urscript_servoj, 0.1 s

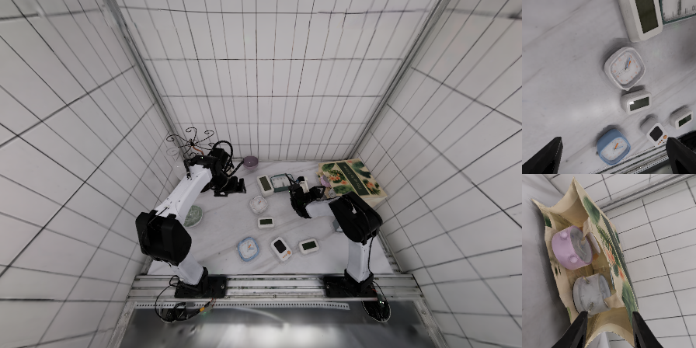R joints 29 118 55 25 83 -32, 418 -265 119, 57 -82 -6, -26 -25 93, 41. L joints -13 99 94 -74 18 -12, 340 178 203, 12 -36 -93, -6 -93 35, 92. Camera -54 60 800, 65 0 -76, 0 -100 0
servoj([0.4985, 2.0538, 0.9656, 0.4354, 1.4466, -0.5543]) # right
rq_move(142) # right
servoj([-0.2191, 1.7283, 1.6470, -1.2830, 0.3206, -0.2110]) # left
rq_move(1) # left

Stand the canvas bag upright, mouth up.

servoj([0.4758, 2.0316, 0.7558, 1.1003, 1.3147, -1.2392]) # right
rq_move(143) # right
rq_move(0) # left
